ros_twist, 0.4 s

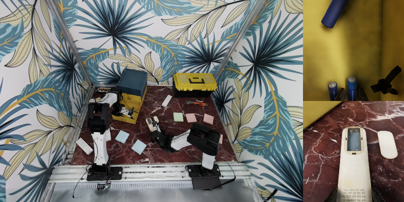R 270 -1 13, 75 28 -59, 36 -93 1, 44. L 400 256 21, -3 -8 -100, -94 34 1, 19. Camera -113 76 901, 60 -6 -80, -3 -100 5

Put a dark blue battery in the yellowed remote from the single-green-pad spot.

right_twist: {linear: {x: 0.000, y: 0.000, z: 0.000}, angular: {x: 0.00, y: 0.00, z: 0.00}}
right_gripper: {position: 0.000}
left_twist: {linear: {x: 0.001, y: 0.000, z: 0.000}, angular: {x: 0.00, y: 0.00, z: 0.00}}
left_gripper: {position: 0.007}
